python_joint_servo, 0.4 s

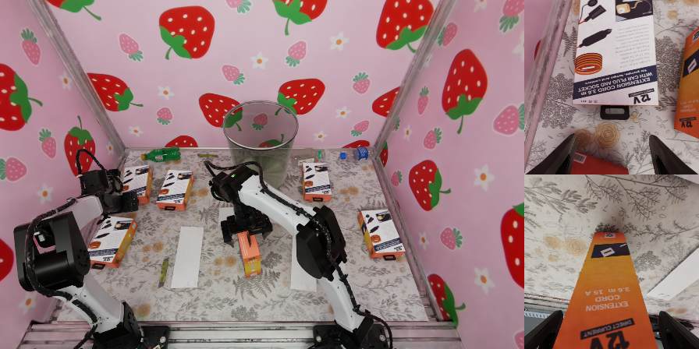R joints 47 124 115 -91 -6 31, 244 -17 135, -19 -5 -98, 26 -97 0, 94. L joints 19 102 62 -16 6 8, 418 432 76, 56 9 -82, 16 -99 0, 72. Camera -116 -57 885, 63 0 -77, -1 -100 0
right.servo_j([0.814, 2.163, 2.012, -1.593, -0.107, 0.547])
right.gripper.move(0.094)
left.servo_j([0.331, 1.788, 1.091, -0.278, 0.099, 0.146])
left.gripper.move(0.072)

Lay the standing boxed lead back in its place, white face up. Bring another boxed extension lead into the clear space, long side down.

right.servo_j([0.854, 1.981, 1.907, -1.485, 0.001, 0.641])
right.gripper.move(0.088)
